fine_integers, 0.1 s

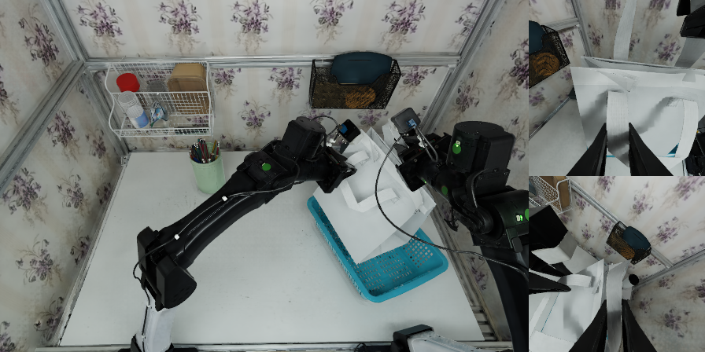R 302 -249 456, 93 13 -35, 30 -80 52, 15. L 333 -163 359, 36 -83 -42, -92 -40 1, 21. Camera -145 35 886, 65 -1 -76, -1 -100 0
30161,-24882,45554,22400,8424,16135,1463,33300,-16266,35882,18721,-12223,11978,2055

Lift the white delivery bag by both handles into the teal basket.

29719,-26079,44935,22450,8681,15863,752,33187,-17870,34818,18749,-12481,11716,1412
